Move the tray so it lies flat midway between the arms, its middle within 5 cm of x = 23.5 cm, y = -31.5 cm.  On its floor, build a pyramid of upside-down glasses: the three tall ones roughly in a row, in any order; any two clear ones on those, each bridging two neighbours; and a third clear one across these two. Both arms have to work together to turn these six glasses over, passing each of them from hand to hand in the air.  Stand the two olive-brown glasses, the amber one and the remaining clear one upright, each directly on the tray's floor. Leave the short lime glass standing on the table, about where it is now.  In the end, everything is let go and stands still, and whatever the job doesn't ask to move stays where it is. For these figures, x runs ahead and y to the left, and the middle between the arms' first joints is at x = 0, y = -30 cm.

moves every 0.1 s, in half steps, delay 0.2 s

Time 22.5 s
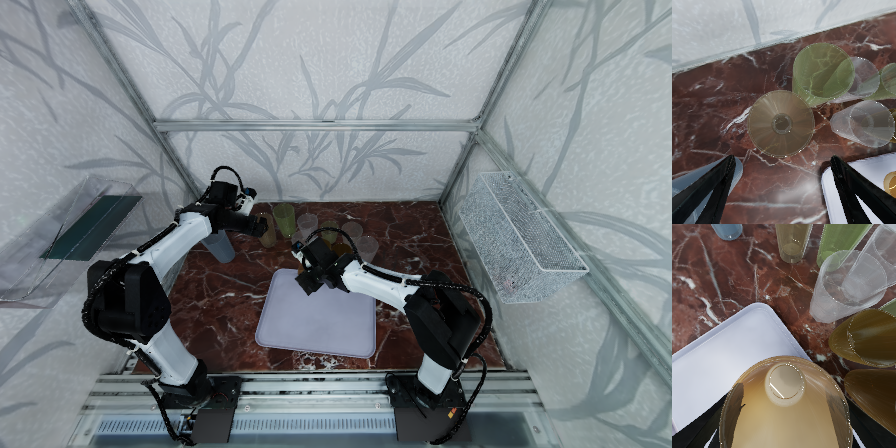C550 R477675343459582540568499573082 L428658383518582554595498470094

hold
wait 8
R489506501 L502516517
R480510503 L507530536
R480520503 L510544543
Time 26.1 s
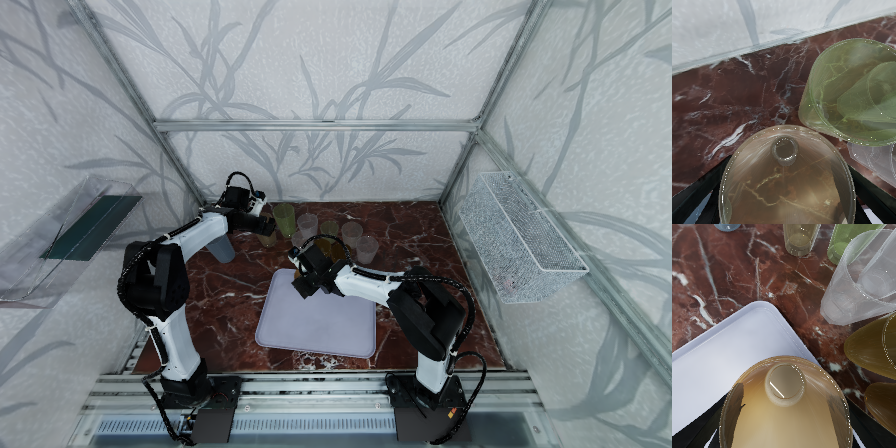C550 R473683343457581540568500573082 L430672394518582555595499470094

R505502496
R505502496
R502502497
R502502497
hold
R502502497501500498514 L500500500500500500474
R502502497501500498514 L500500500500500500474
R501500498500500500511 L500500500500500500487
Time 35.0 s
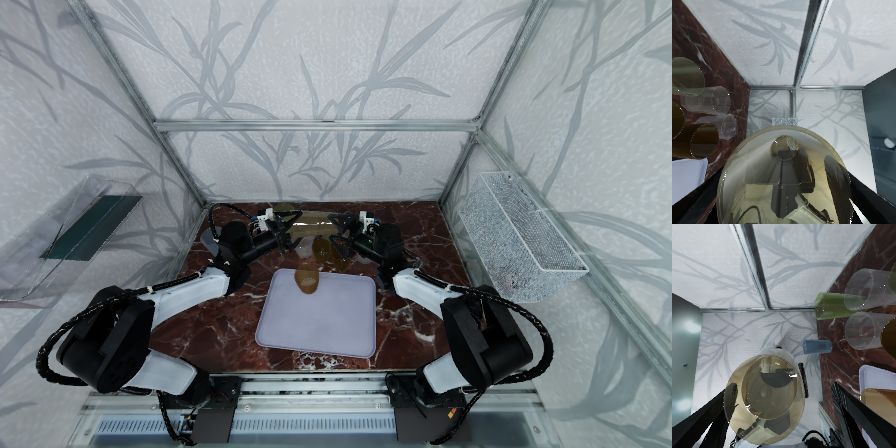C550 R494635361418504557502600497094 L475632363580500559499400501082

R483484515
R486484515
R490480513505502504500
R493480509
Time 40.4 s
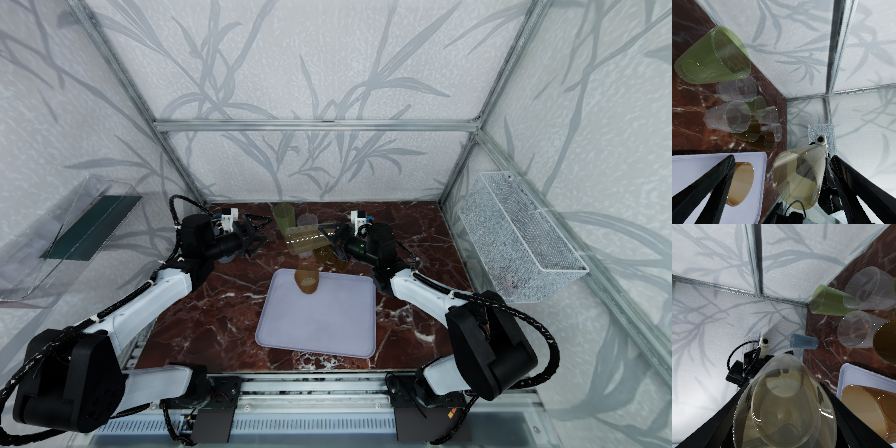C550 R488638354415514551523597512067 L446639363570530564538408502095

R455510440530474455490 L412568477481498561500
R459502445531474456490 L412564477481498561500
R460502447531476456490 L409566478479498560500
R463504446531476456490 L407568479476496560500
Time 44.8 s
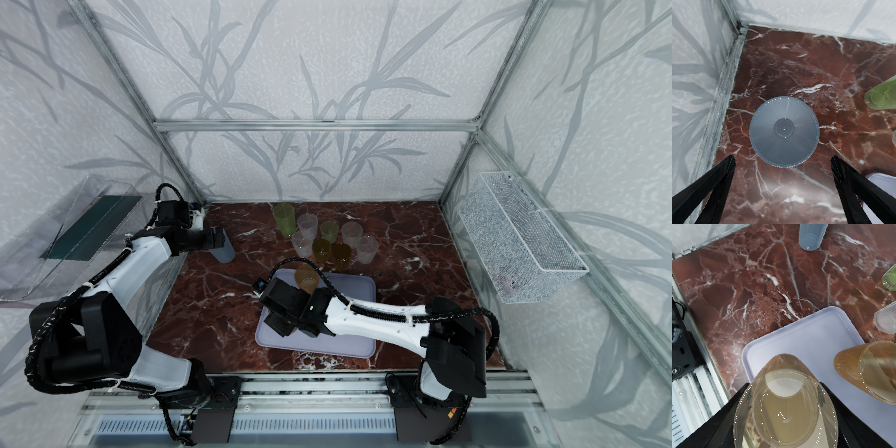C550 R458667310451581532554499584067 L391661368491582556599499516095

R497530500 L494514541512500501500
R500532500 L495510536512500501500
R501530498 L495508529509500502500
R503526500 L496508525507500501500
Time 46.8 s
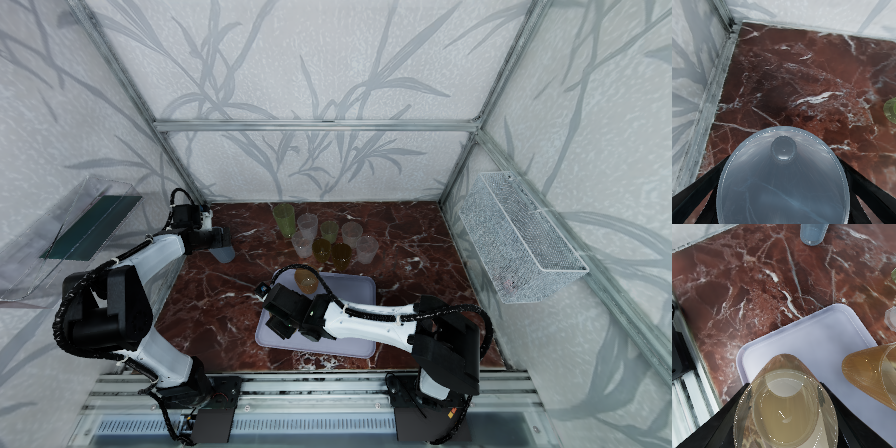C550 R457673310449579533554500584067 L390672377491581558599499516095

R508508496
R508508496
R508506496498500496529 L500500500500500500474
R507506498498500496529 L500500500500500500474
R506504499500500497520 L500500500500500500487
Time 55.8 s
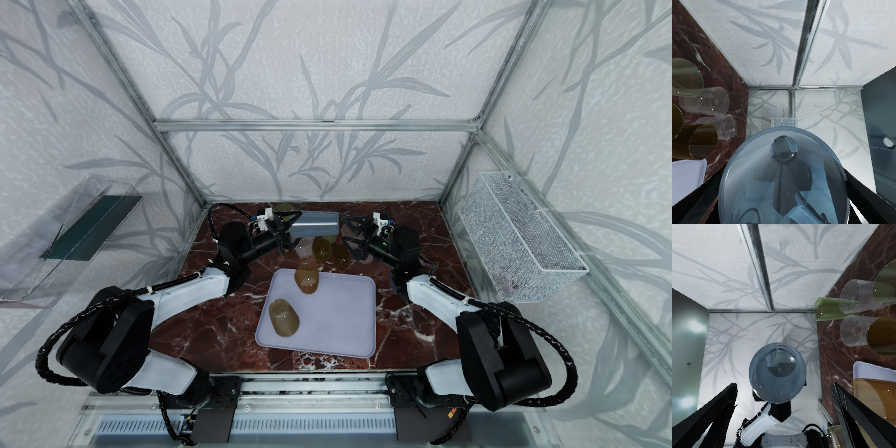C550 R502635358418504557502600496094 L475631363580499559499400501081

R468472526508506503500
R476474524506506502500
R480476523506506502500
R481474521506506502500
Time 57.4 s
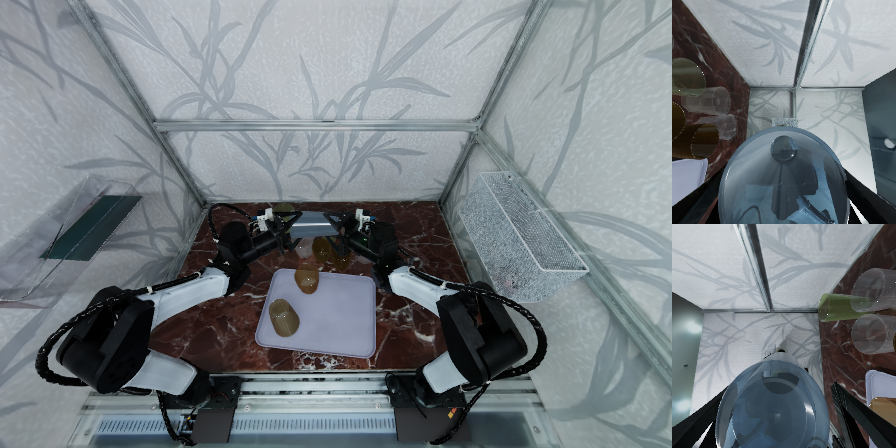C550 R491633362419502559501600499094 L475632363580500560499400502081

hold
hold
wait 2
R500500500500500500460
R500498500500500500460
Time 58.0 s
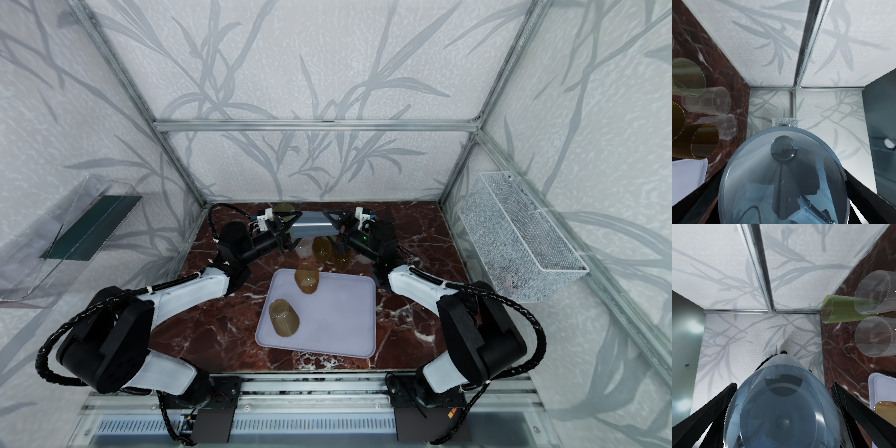C550 R491633363419502559501600499094 L475632363580500560499400502081

R500498500500500500477
R500502500500500500484
R500502500500500500484
R500500500500500500484
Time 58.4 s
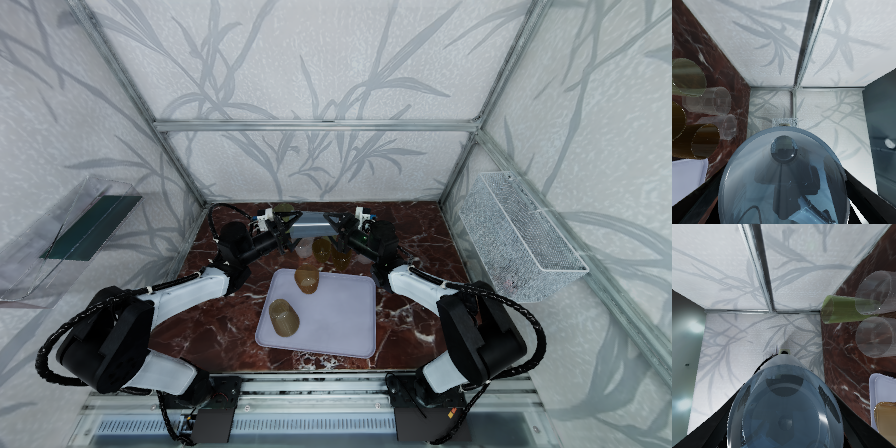C550 R491632363419501559501600499069 L475632363580500560499400502081

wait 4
L500498500503500500516
L500498500503500500516
L500500500500500500511
L500510500
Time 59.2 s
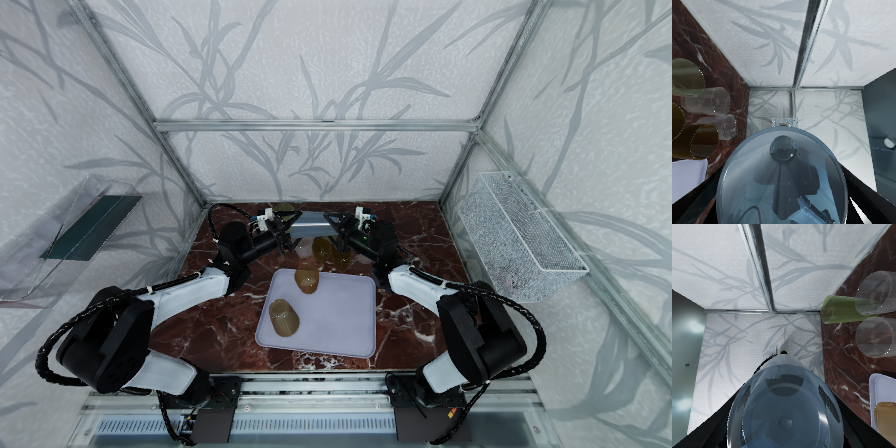C550 R491632363419501559501600499069 L475631363580499560498400500089

L500512500
L500510500
L500510500
L500510500
R520500497 L479512494
R540500498 L458512485
R553506480506492489490 L442518490500504513500
R565512465513488477490 L425526503506506522500
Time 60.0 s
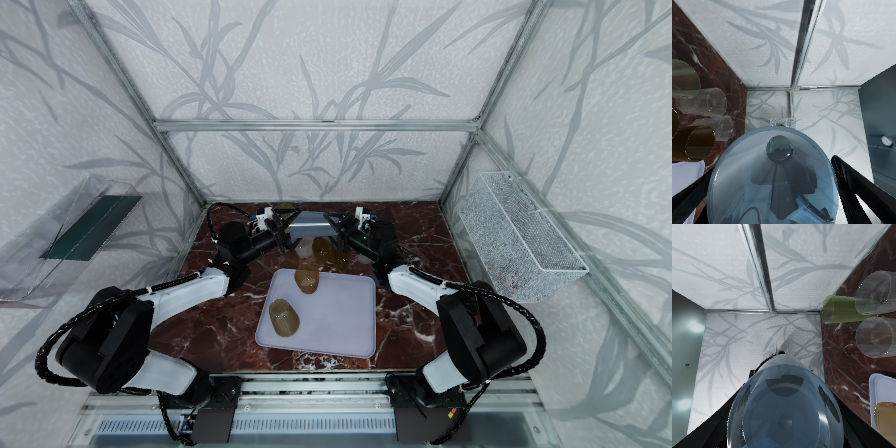C550 R491632363419501558501600499069 L475630362581498559498400499095

R552524442518482463490 L437536520510510536500
R529534426519476456490 L454544523511514544500
R508532415523470454490 L479550524511520549500
R501534410524468453490 L485562526508522552500
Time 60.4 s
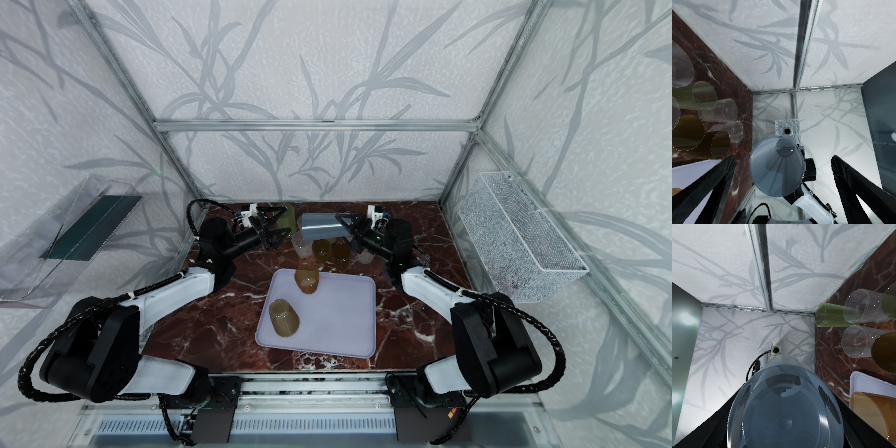C550 R501633359417507556513599507069 L462629365581503559509401492095

R500540412524468453490 L484582533503520555500
R500546412522470452490 L480596535497518556500
R497548412521470450490 L480598533497518556500
R496548411521470450490 L477598530497518556500
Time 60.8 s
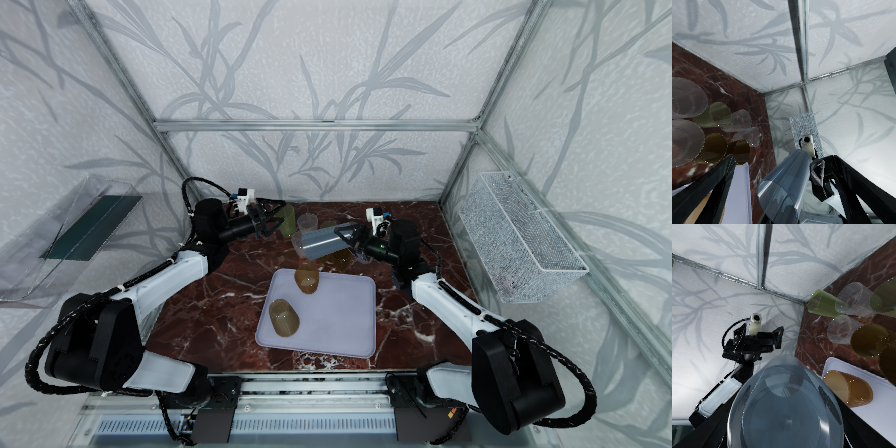C550 R501634350414517547530593522069 L460627370583513554527406480095

R494542410521468453490 L475596529497518556500
R496536416524470453490 L474596528498518554500
R498530420524472453490 L470596525498518554500
R497524425527472452490 L468598526497518556500
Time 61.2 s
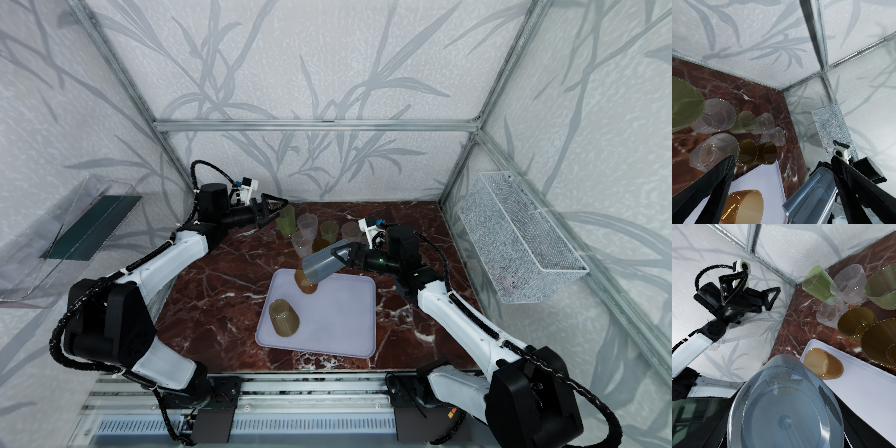C550 R500640337414535537548579539069 L458632378581531550550419468095

R498522428527474452490 L463598525497516556500
R498524428525474454490 L462596523497516556500
R497528429525476454490 L459598521497514556500
R497528432525478454490 L459596521497514556500
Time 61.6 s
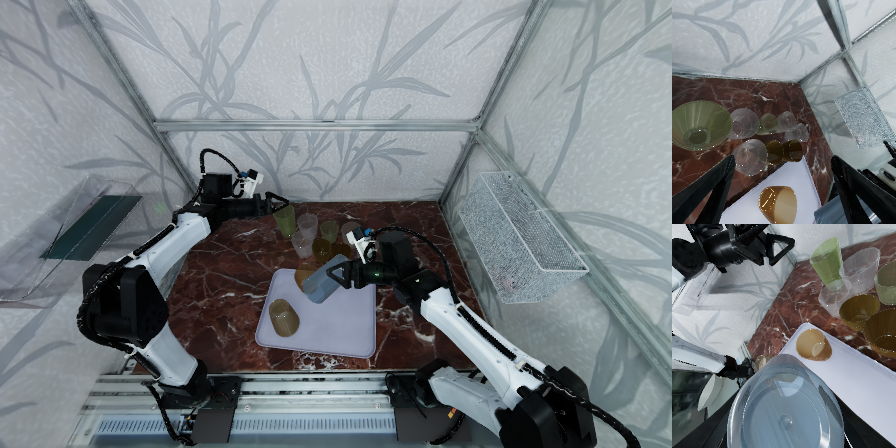C550 R498643327417547531556563554069 L455635384576544547563434459095

R496526436525478454490 L457596520497514556500
R492522441525480454490 L454594520497514556500
R485520451527480455490 L454594520497514556500
R479520459527482455490 L454596520497514556500
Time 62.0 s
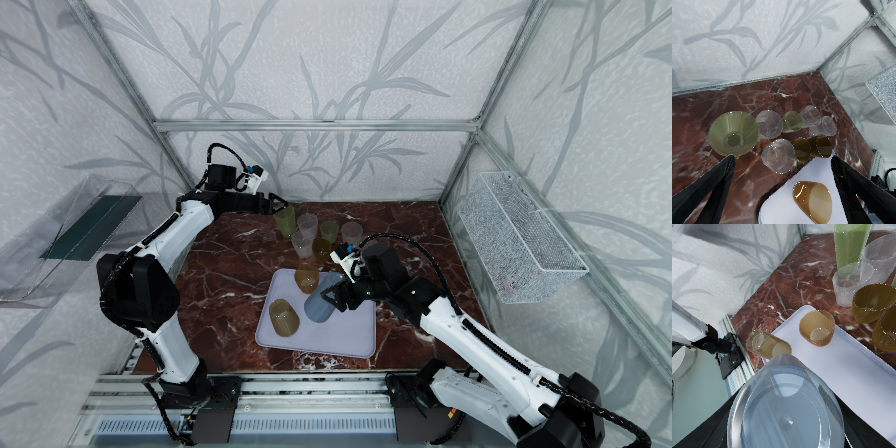C550 R494647314427563525558539572069 L451640391566559548575458448095

R473520476527484455490 L455596519496514555500
R472522491524488456490 L461594515494512551500
R482518501520492465490 L467586507490510543500
R491520505515496474490 L474582500489508534500
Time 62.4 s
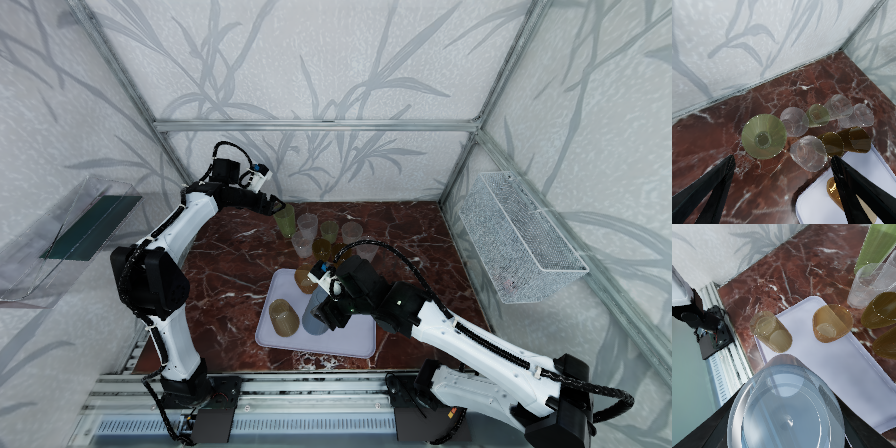C550 R486650307437574525553516584069 L446644396553569550579482442095

R496520505509498482490 L485578496488508529500
R496520502507500485490 L492576494486506525500
R494516498506498489490 L496574495486506522500
R492510497503498492490 L496570495485504519500
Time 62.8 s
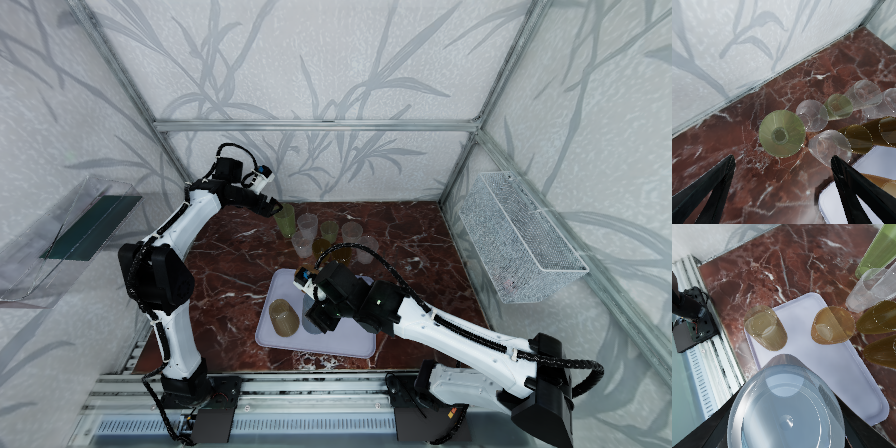C550 R484653308444578528551506586069 L443647398546573551579493439095

R493508499505500494490 L495570494485504516500
R489508501504500495490 L494568495485504516500
R487506500504498495490 L494568495485504516500
R490500503 L495566494485502513500
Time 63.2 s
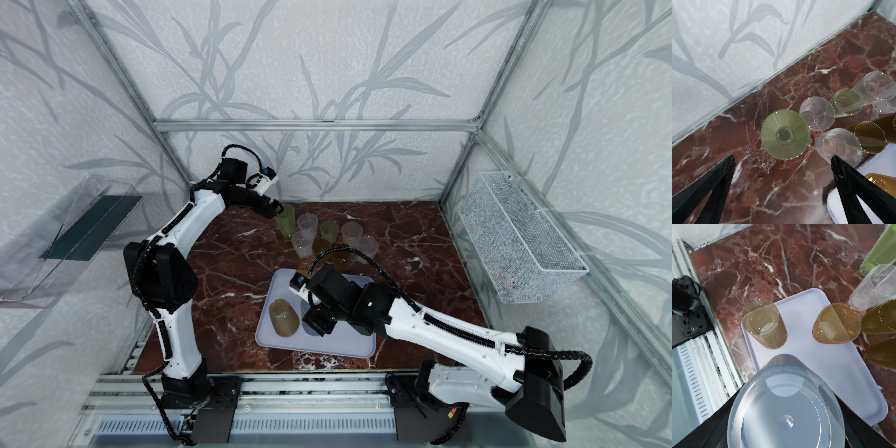C550 R483656307448581528550502587069 L444649399542575551578500437095

R494494505 L494564488483502509500
R496490505 L495562486482500507500
R496490505 L495560486482500507500
R498490503 L495562486481500505500
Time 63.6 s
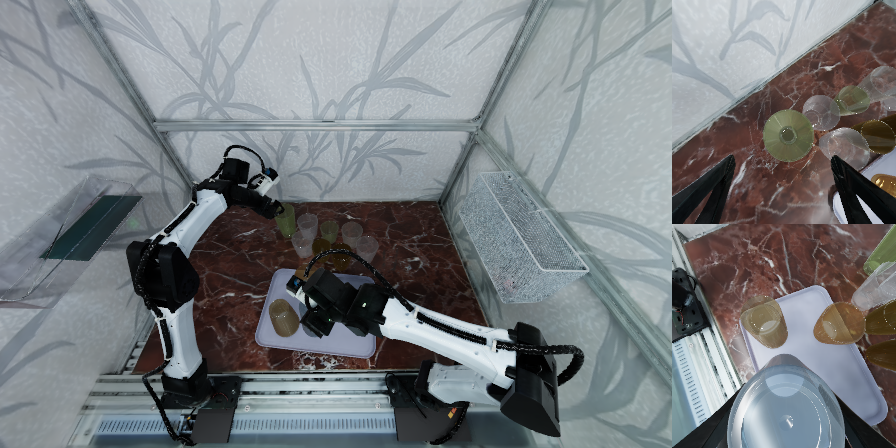C550 R482657306450582528549500587069 L444650400539576552577503437095

R498492503 L495558486482500504500
R498492503 L497546488485500503500
R499494502 L499526489490500503500
R499496502 L499510492
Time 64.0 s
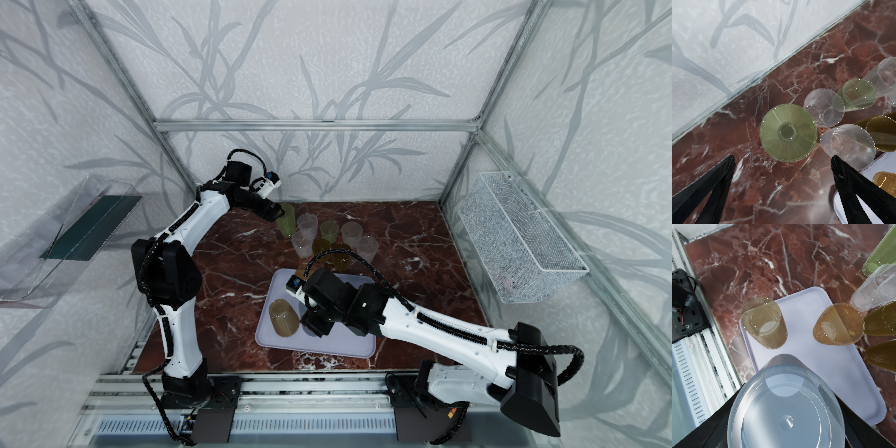C550 R481657307449581528549500587069 L443656399538580547577501437095

L499502494
L500502497
hold
L502496501
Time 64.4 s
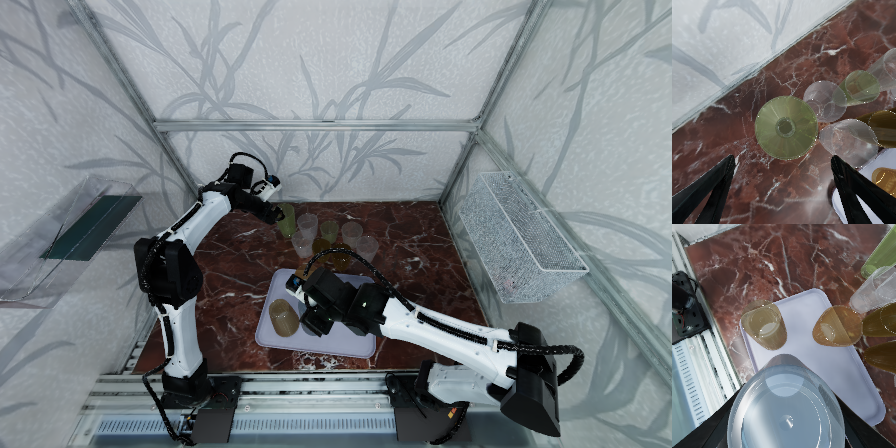C550 R481656307449581529549499587069 L443658398537581545577500437095

L502496501
L500496500
L500496500
L500496500
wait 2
R493522502 L512510514
R488542506 L524526528
R489564504 L529540538
R497580500 L530546543
R501578498496502495490 L521536541505498496500
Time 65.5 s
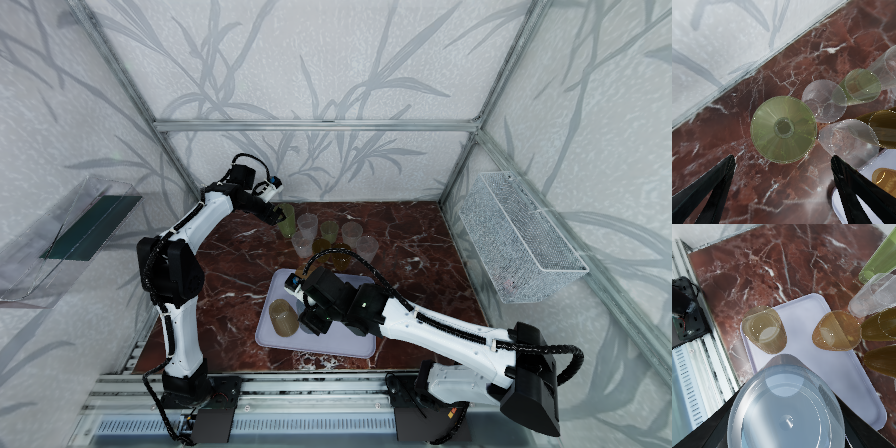C550 R479658308447579530549499587069 L445661399537582543576499435095

R500560500 L517516541508496496500
R497548500 L514502541511496496500
R498544499 L513498538511496496500
R502544497 L514500534510498497500
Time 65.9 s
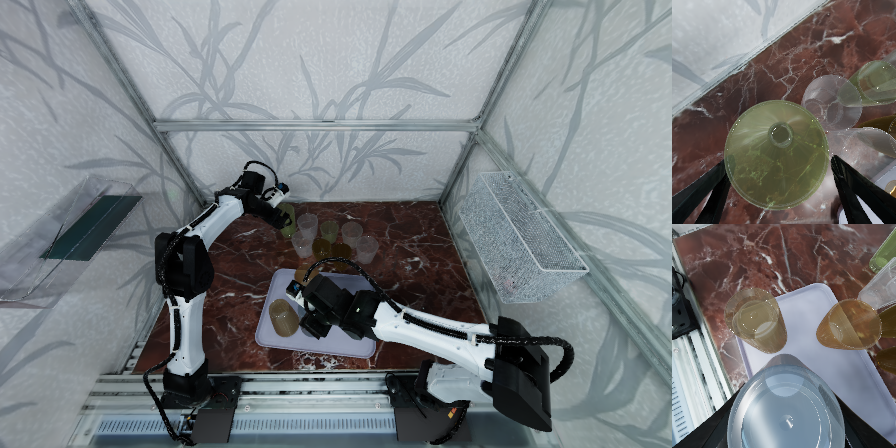C550 R479666308448580530549499587069 L448669401537583541576498435095

R504540495 L510500530508498496500
R509540492 L509502527508496496500
R513540490 L507504523508496496500
R517542488496500495490 L508506522507496498500
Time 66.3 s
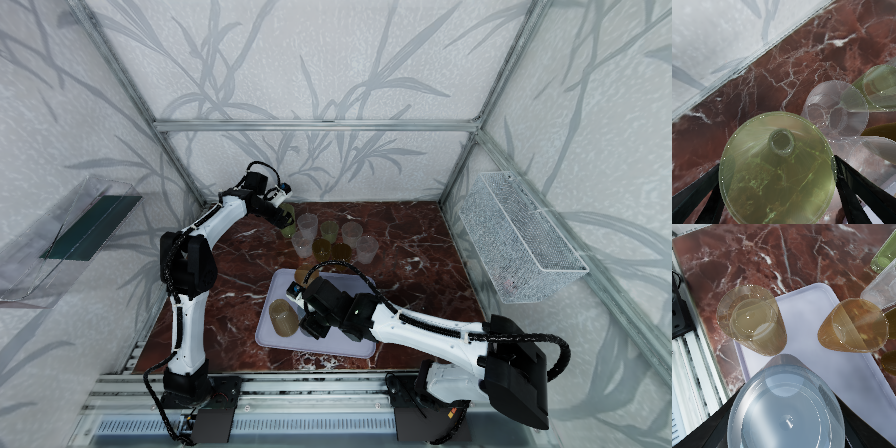C550 R479668309447579531549499587069 L449671404537583542576499435095

R516536489496500495490 L508510516504498498500
R512526491 L505512514
R508518493 L501512511
R508518493 L501510511
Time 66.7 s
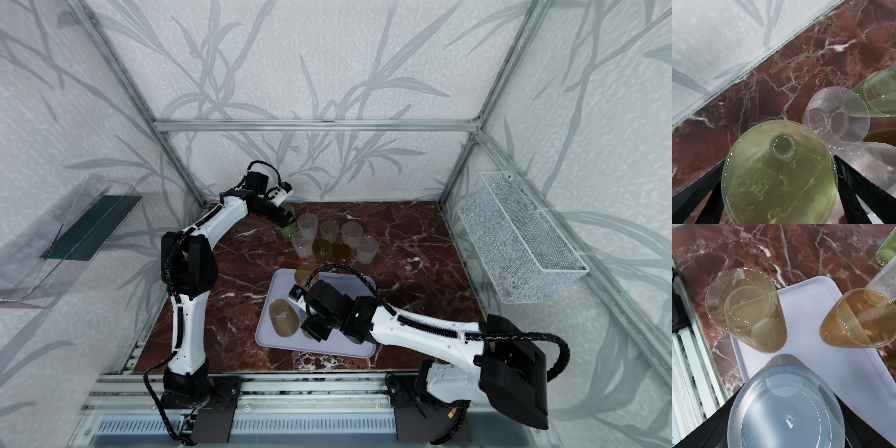C550 R480671308448580530549499587069 L450670405538581544576500435095

R509520492 L501508511
R510520493 L500506513
R509518495 L500506510
R505510496 L499502507
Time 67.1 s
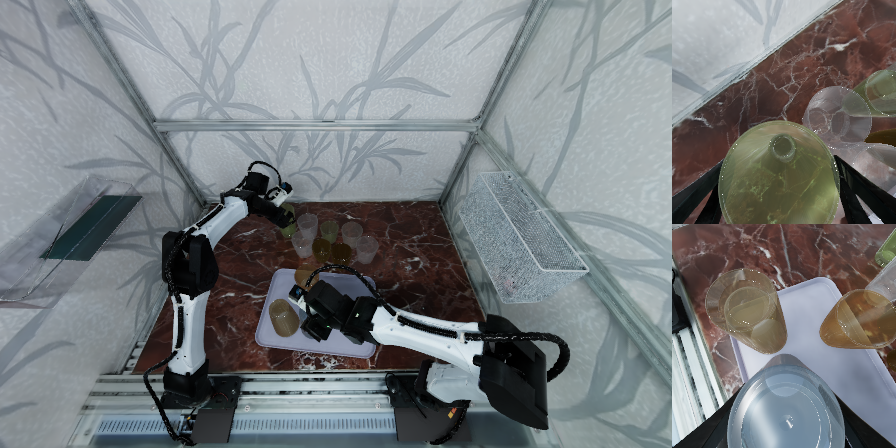C550 R480672308448580530549499587069 L450671405538581544576500435095

R502504497 L499496507
R501504498 L501492506
R501504498 L499494504
L500494503
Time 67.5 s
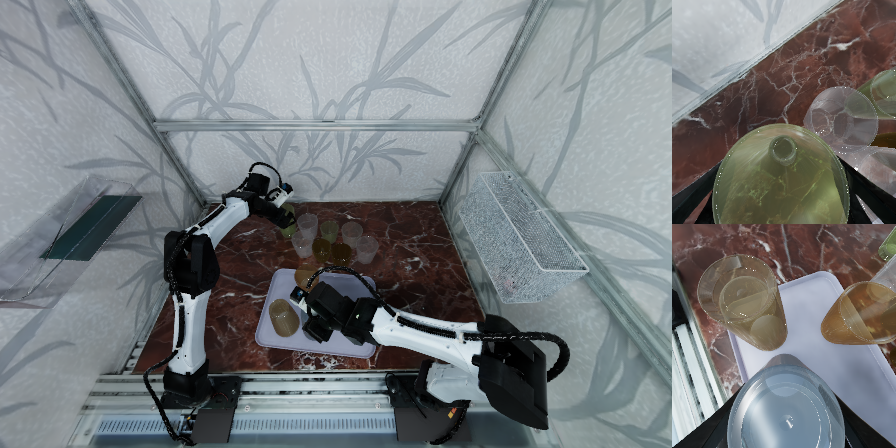C550 R481673307448580530549499587069 L450672406538581544577500436095

L500494503
L499494502
L499496502
hold
hold
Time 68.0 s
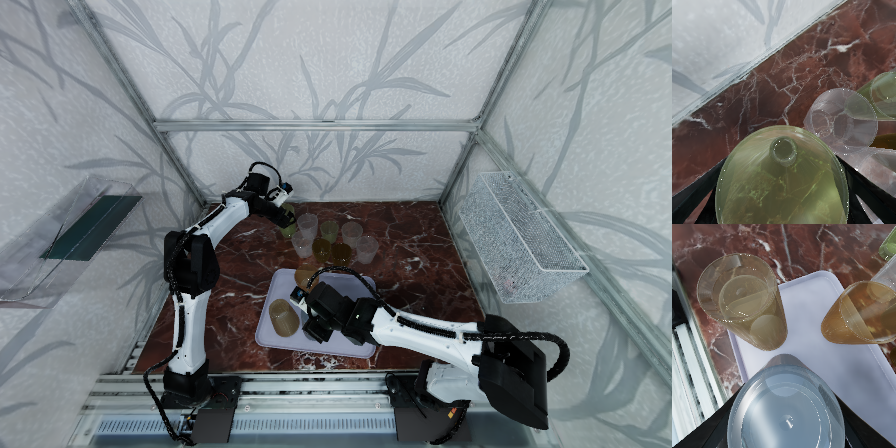C550 R481673307448580530549499587069 L450672406538581545577500436095

R501502498498500499527 L500498500502500501474
R501502498498500499527 L500498500500500500474
R501502498498500499519 L500498500500500500487
L500498500500500500489
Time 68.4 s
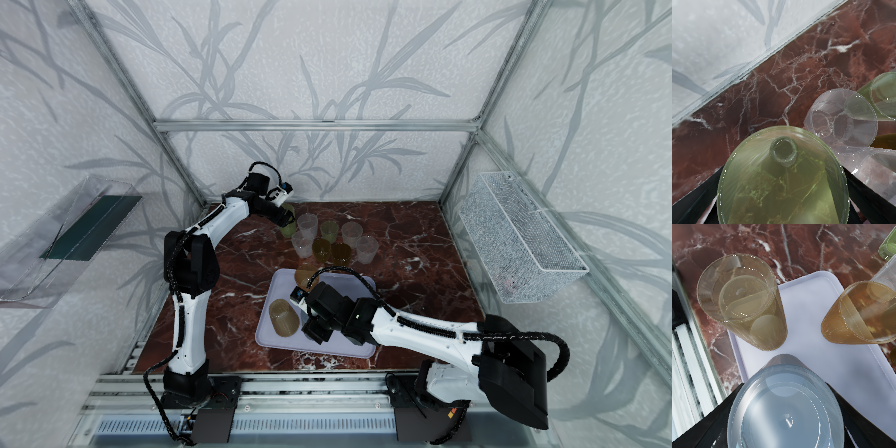C550 R481673307448580530549499587084 L450672406538581545577500436082

L500498500500500500489
L500498500500500500489
hold
hold
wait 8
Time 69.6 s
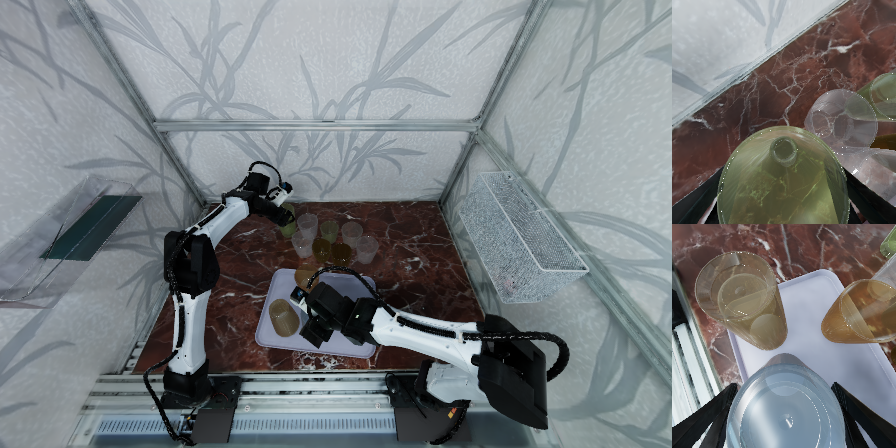C550 R481674307449581530549499587094 L450672406538581545577500436081

hold
R510476493 L498484496
R524456486 L496468492
R540420481499502507500 L489428481
R547390481498506516500 L486390472
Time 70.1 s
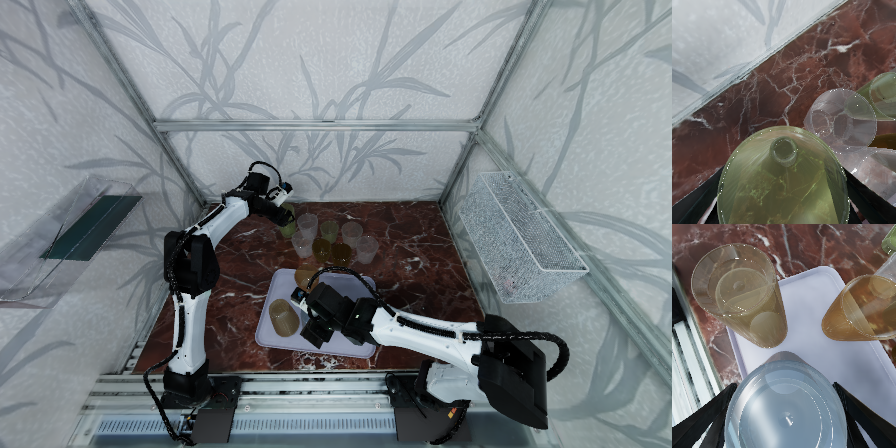C550 R482674306450582529549499587094 L450671406538581545577500436081

R541394499489514527500 L480374464499496489490
R535416514480520535500 L472366458497494478490
R526448532473522538500 L463378453493490464490
R513458538471520541500 L460390454489486456490
